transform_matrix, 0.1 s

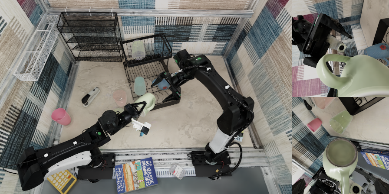R 261 -36 261, -21 76 -61, -49 -62 -61, 93. L 199 43 258, 64 -77 -4, 10 13 -99, 9. Camera -156 28 920, 51 0 -86, -2 -100 -2
right matrix: 0.845 -0.493 -0.207 0.261 -0.176 -0.622 0.763 -0.036 -0.505 -0.608 -0.612 0.261; gripper: 0.093
left matrix: -0.763 0.102 0.638 0.199 -0.625 0.134 -0.769 0.043 -0.164 -0.986 -0.039 0.258; gripper: 0.009

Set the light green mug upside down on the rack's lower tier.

right matrix: 0.843 -0.496 -0.208 0.260 -0.173 -0.617 0.767 -0.035 -0.509 -0.611 -0.606 0.260
left matrix: -0.764 0.100 0.638 0.199 -0.625 0.135 -0.769 0.043 -0.163 -0.986 -0.041 0.258; gripper: 0.000
